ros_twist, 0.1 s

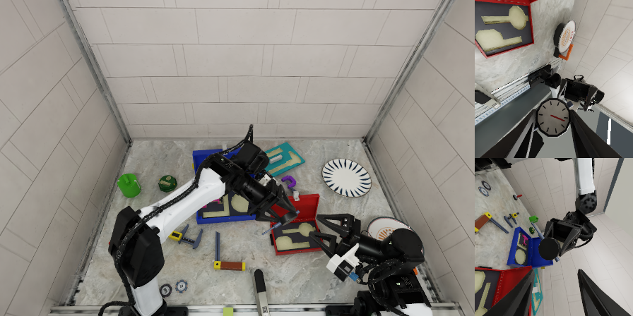R 169 -150 267, 43 90 1, 26 -14 96, 62. L 214 -71 258, -31 -79 -53, 17 -59 79, 49. Camera -122 66 886, 65 -1 -76, -1 -100 1

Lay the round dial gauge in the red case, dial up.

right_twist: {linear: {x: -0.013, y: -0.097, z: -0.004}, angular: {x: 0.13, y: 0.44, z: -0.52}}
right_gripper: {position: 0.061}
left_twist: {linear: {x: 0.035, y: -0.065, z: -0.090}, angular: {x: 0.38, y: -0.65, z: 0.01}}
left_gripper: {position: 0.043}
